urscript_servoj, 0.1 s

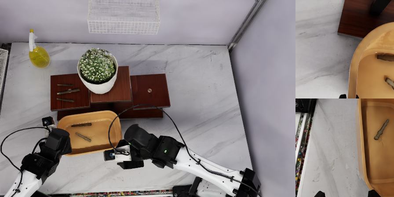R joints 56 75 63 -42 -16 -35, 146 8 187, 6 60 -79, 99 7 13, 45. L joints -28 55 36 -39 -18 -34, 239 233 114, 57 3 -82, 17 -98 9, 6. Camera -26 19 1145, 37 -13 -92, -9 -99 10
servoj([0.9860, 1.3176, 1.0963, -0.7378, -0.2764, -0.6028]) # right
rq_move(131) # right
servoj([-0.4912, 0.9667, 0.6274, -0.6877, -0.3093, -0.6008]) # left
rq_move(238) # left

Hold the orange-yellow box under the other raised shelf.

servoj([1.0293, 1.4367, 1.0454, -0.5411, -0.1962, -0.5165]) # right
rq_move(129) # right
servoj([-0.4945, 0.9420, 0.6217, -0.6546, -0.2239, -0.5270]) # left
rq_move(254) # left
